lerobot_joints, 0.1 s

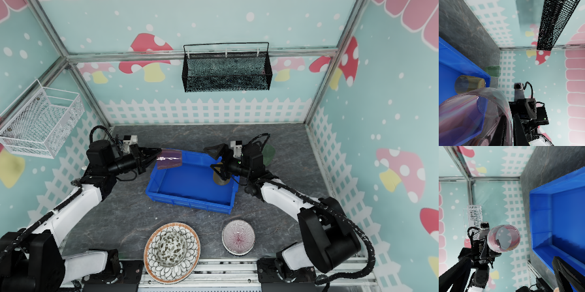R joints 25 82 44 24 -34 82, 340 -40 232, 49 85 -22, -11 -19 -98, 92. L joints -4 72 44 12 51 -73, 346 152 266, 56 -81 -19, 4 -20 98, 5. Camera -129 -76 880, 63 0 -77, -1 -100 -1
{"right_j1.pos": 24.8, "right_j2.pos": 82.1, "right_j3.pos": 43.6, "right_j4.pos": 24.0, "right_j5.pos": -34.1, "right_j6.pos": 81.9, "right_grip.pos": 98, "left_j1.pos": -3.8, "left_j2.pos": 71.7, "left_j3.pos": 43.5, "left_j4.pos": 12.0, "left_j5.pos": 50.7, "left_j6.pos": -72.7, "left_grip.pos": 5}

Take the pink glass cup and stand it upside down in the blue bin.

{"right_j1.pos": 25.3, "right_j2.pos": 85.0, "right_j3.pos": 40.8, "right_j4.pos": 43.7, "right_j5.pos": -38.8, "right_j6.pos": 89.3, "right_grip.pos": 99, "left_j1.pos": -5.5, "left_j2.pos": 75.0, "left_j3.pos": 41.7, "left_j4.pos": 32.8, "left_j5.pos": 57.1, "left_j6.pos": -86.9, "left_grip.pos": 0}
